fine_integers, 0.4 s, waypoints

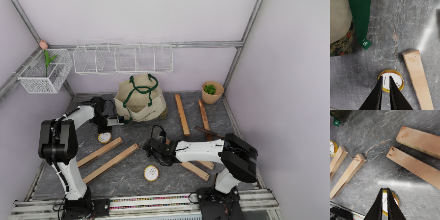R 202 -18 73, 41 26 -87, -14 -93 -34, 11. L 390 242 59, 13 -16 -98, -98 -17 -10, 12. Camera -135 -24 855, 63 -7 -77, -10 -99 2
20228,-1828,7330,-27538,3045,-5623,1095,38975,24161,5902,23500,-20017,3125,1178

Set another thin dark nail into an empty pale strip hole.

16728,-2172,6283,-28507,7161,-1507,1222,38444,26773,5020,23489,-21370,-327,1242
